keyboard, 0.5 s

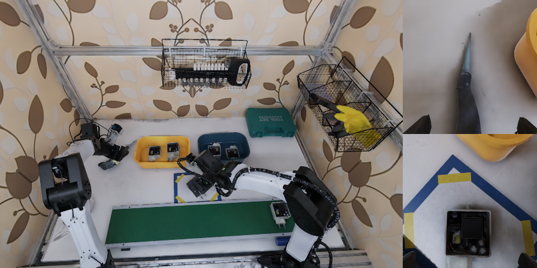R 4 784 421, -36 85 37, 71 0 70, 91. L -372 807 592, 27 80 54, 90 -1 -43, 79. Camera 867, 1 76 65, 100 -2 0

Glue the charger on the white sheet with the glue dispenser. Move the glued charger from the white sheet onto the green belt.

R> a10 f21 w7 i1 e1 j1 x7 L> a1 f24 w11 i1 e3 x10
